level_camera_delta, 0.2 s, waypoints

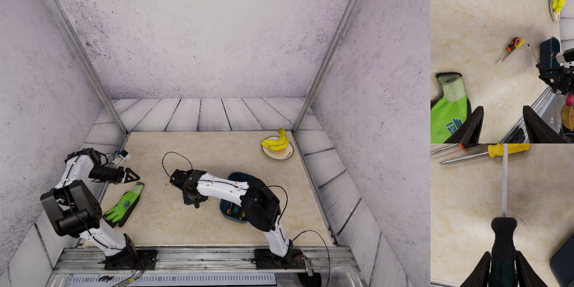R -97 812 368, -7 97 22, 97 2 24, 32. L -380 732 428, 64 74 22, 77 -59 -25, 51. Camera 889, 0 75 66, 100 1 0

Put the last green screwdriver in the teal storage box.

R580470500505547495468 L500500500500500500499
